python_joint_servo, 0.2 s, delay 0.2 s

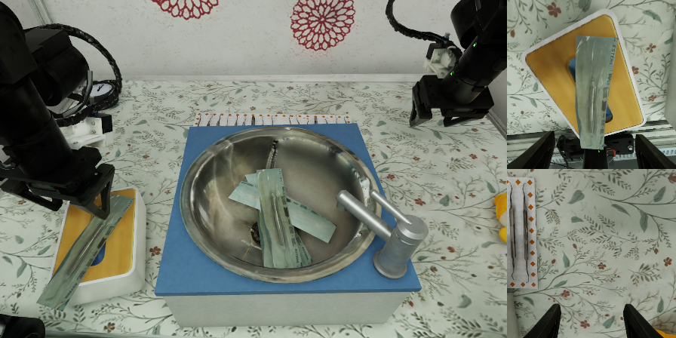R joints 0 105 85 -53 -1 0, 417 -308 120, 33 -1 -94, -1 -100 1, 59. L joints -8 75 62 -79 1 2, 190 275 138, -3 -1 -100, -19 -98 1, 72. Camera -71 13 486, 70 3 -72, 3 -100 -2
right.servo_j([-0.008, 1.836, 1.487, -0.928, -0.020, -0.006])
right.gripper.move(0.059)
left.servo_j([-0.143, 1.308, 1.077, -1.384, 0.012, 0.032])
left.gripper.move(0.072)

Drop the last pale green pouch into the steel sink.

right.gripper.move(0.060)
left.servo_j([-0.128, 1.287, 0.996, -1.292, 0.005, 0.056])
left.gripper.move(0.073)
